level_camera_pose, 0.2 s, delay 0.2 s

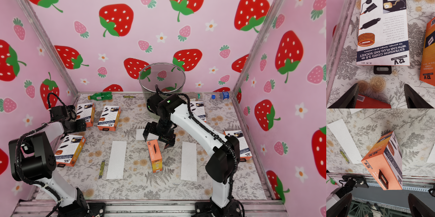R -32 668 350, -31 93 -17, 93 26 -26, 89. L -492 810 531, -9 82 56, 99 0 16, 72. Camera 885, 0 77 63, 100 0 0
R492667338469593483593526474089 L377702383491582556599500516072

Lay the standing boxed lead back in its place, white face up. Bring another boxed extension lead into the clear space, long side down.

R490664338438574474564529429088
